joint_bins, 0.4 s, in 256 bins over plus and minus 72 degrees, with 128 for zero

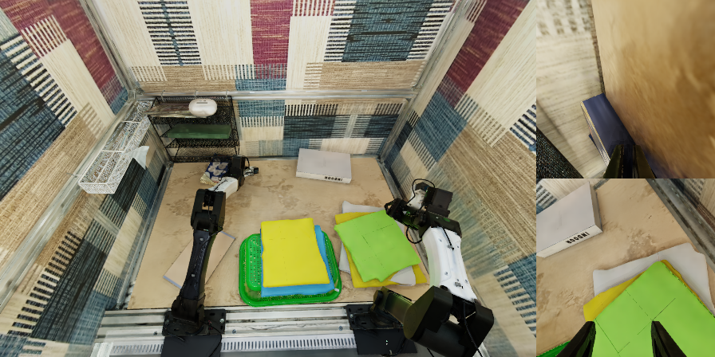R joints -27 64 52 -36 -19 11, 303 -400 186, 69 0 -72, -38 -86 -35, 50. L joints -12 152 119 -2 -24 82, 672 223 17, 80 23 -55, -57 0 -82, 10. Camera -112 60 890, 63 -1 -77, -3 -100 -1

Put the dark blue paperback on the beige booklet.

128 128 128 128 128 128 142 133 128 129 130 127 127 26
